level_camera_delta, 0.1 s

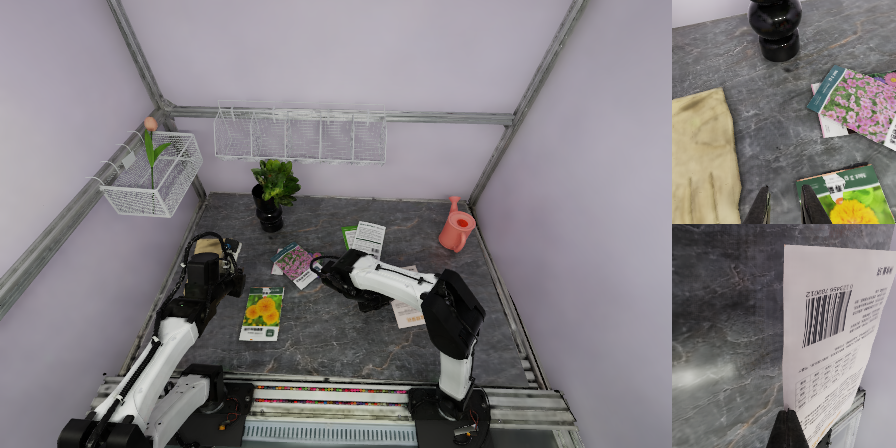R 165 754 363, 61 76 21, 77 -64 7, 1. L -270 713 429, 8 61 79, 97 14 -20, 17. Camera 867, 2 76 65, 100 -2 0

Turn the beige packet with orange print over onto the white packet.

R427463510519513552499 L500500500500500500501
